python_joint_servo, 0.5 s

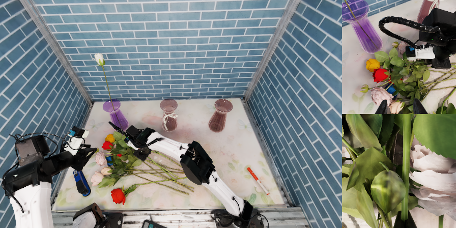R joints 55 142 125 -57 -1 -6, 310 138 36, 12 22 -97, 87 -50 -1, 2. L joints 28 51 63 -65 39 44, 230 306 278, 69 -35 -64, -48 -88 -4, 29. Camera -60 -25 846, 63 0 -78, -2 -100 -2
right.servo_j([0.960, 2.486, 2.173, -1.001, -0.023, -0.097])
right.gripper.move(0.002)
left.servo_j([0.483, 0.899, 1.093, -1.141, 0.684, 0.762])
left.gripper.move(0.029)

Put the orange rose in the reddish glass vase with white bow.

right.servo_j([0.956, 2.273, 2.003, -0.912, -0.037, -0.096])
right.gripper.move(0.000)
left.servo_j([0.490, 0.885, 1.115, -1.199, 0.736, 0.771])
left.gripper.move(0.030)
